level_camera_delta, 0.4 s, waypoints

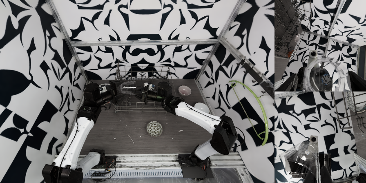R -22 547 432, -95 10 28, 3 97 -24, 7. L -84 519 438, 74 17 65, -7 -94 32, 87. Camera 885, 0 78 63, 100 0 0

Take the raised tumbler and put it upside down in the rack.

R500500501500501500493 L500496504501499500481
